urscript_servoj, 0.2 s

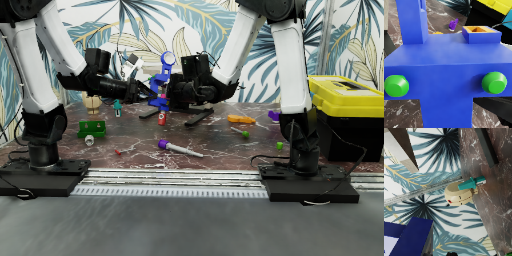R joints 57 103 36 56 22 108, 306 43 145, 81 56 -17, -28 12 -95, 0. L joints -18 79 20 38 43 -5, 275 89 136, 41 -87 -27, -80 -49 35, 26. Camera -658 -73 354, 95 4 -32, 4 -100 0
servoj([0.9894, 1.7928, 0.6353, 0.9834, 0.3809, 1.8865]) # right
rq_move(255) # right
servoj([-0.3227, 1.3743, 0.3429, 0.6596, 0.7503, -0.0873]) # left
rq_move(185) # left

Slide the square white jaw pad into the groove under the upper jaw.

servoj([1.0355, 1.7433, 0.6168, 0.9597, 0.5027, 1.8716]) # right
servoj([-0.3245, 1.3677, 0.3447, 0.6514, 0.7382, -0.0795]) # left
rq_move(255) # left
